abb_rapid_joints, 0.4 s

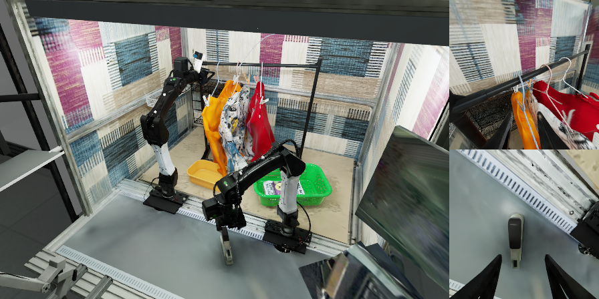R joints 136 95 70 -72 12 102, -161 -93 106, 20 8 -98, 56 -83 5, 63. L joints 1 78 107 -29 24 7, 387 239 545, 92 -40 -2, -40 -91 -12, 35. Camera -884 -374 969, 78 33 -53, 39 -92 0
T_ROB_R: MoveAbsJ [135.6,94.6,70.3,-71.5,12.4,101.6], vmax, fine, tool0;
T_ROB_R: g_MoveTo 63.3;
T_ROB_L: MoveAbsJ [1.1,78.0,106.5,-28.5,24.4,6.9], vmax, fine, tool0;
T_ROB_L: g_MoveTo 35.5;

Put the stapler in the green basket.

T_ROB_R: MoveAbsJ [138.9,97.3,72.4,-70.6,15.1,106.3], vmax, fine, tool0;
T_ROB_R: g_MoveTo 62.4;
T_ROB_L: g_MoveTo 35.1;
